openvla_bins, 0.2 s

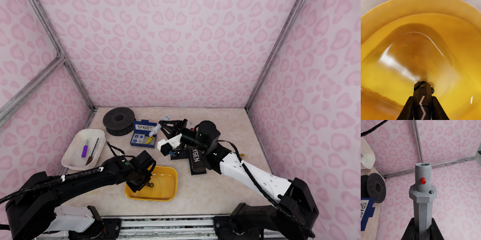R -72 19 612, -89 -39 23, 17 -76 -63, 17. L -173 304 764, 12 53 84, 69 -65 32, 22. Camera 828, 3 -66 -75

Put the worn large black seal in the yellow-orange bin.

128 128 128 128 128 128 0 127 127 127 131 126 127 0
